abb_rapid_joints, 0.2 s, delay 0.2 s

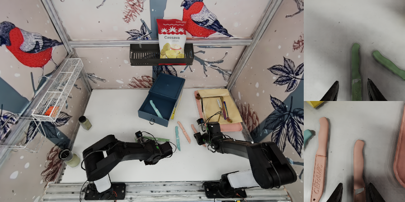R joints 11 81 23 8 -5 -6, 306 -232 24, 60 21 -77, 31 -95 -1, 42. L joints -64 98 52 -48 -43 -95, 216 126 59, 59 36 -72, 51 -86 -1, 43. Camera -125 66 884, 64 0 -77, -1 -100 0
T_ROB_R: MoveAbsJ [11.1,81.4,22.7,8.5,-4.6,-5.9], vmax, fine, tool0;
T_ROB_R: g_MoveTo 42.1;
T_ROB_L: MoveAbsJ [-63.7,97.9,51.7,-47.6,-43.2,-95.4], vmax, fine, tool0;
T_ROB_L: g_MoveTo 42.9;

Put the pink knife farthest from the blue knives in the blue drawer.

T_ROB_R: MoveAbsJ [11.2,88.2,22.1,19.8,-3.8,-5.5], vmax, fine, tool0;
T_ROB_R: g_MoveTo 42.6;
T_ROB_L: MoveAbsJ [-61.5,98.6,50.2,-42.9,-43.4,-92.2], vmax, fine, tool0;
T_ROB_L: g_MoveTo 42.8;
